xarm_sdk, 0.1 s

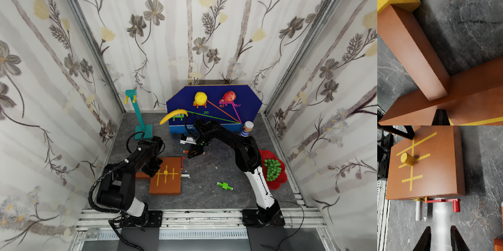R 314 62 88, -41 59 -69, 85 -2 -52, 23. L 219 267 63, -10 7 -99, 86 -50 -12, 0. Camera -119 86 912, 63 -2 -78, -1 -100 1
right.set_servo_cartesian([313.8, 61.5, 87.6, -143.3, -29.9, 68.2])
right.set_gripper_position(205)
left.set_servo_cartesian([218.5, 267.3, 63.4, -172.9, -0.4, 59.8])
left.set_gripper_position(0)

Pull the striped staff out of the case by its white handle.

right.set_servo_cartesian([286.3, 68.0, 97.6, -157.2, -25.2, 77.1])
right.set_gripper_position(273)
left.set_servo_cartesian([215.6, 269.8, 34.3, -171.2, -0.2, 59.9])
